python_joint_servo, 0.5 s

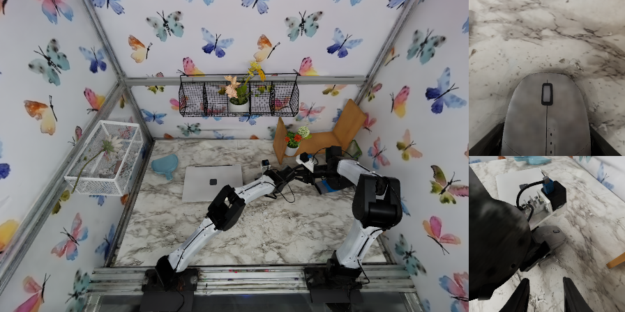R joints -8 110 74 -38 -58 -70, 405 -216 128, 27 83 -49, 95 -32 -2, 34. L joints -51 153 133 -50 -33 -57, 430 -94 14, 61 12 -78, 18 -98 -1, 75. Camera -119 65 884, 64 -1 -77, -1 -100 0
right.servo_j([-0.140, 1.916, 1.297, -0.670, -1.019, -1.217])
right.gripper.move(0.034)
left.servo_j([-0.891, 2.677, 2.319, -0.867, -0.572, -0.991])
left.gripper.move(0.075)

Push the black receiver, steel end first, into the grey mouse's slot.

right.servo_j([-0.133, 1.910, 1.286, -0.653, -1.018, -1.205])
left.servo_j([-0.891, 2.674, 2.327, -0.881, -0.572, -0.985])
